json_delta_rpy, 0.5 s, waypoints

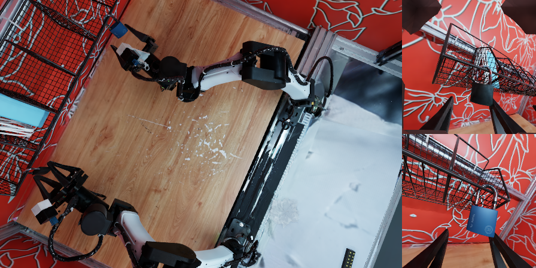R 596 -160 240, 94 -26 21, -32 -88 35, 67. L 601 265 258, 88 -32 36, -43 -84 32, 62. Camera 251 39 872, 3 -7 -100, -90 -43 0

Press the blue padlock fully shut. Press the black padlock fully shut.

{"right": {"position": {"x": -19.4, "y": -2.9, "z": 33.6}, "rotation": {"roll": 2.4, "pitch": -5.7, "yaw": -0.1}, "grip": 0.76}, "left": {"position": {"x": -18.3, "y": 0.2, "z": 23.4}, "rotation": {"roll": 0.3, "pitch": -5.2, "yaw": -0.4}}}
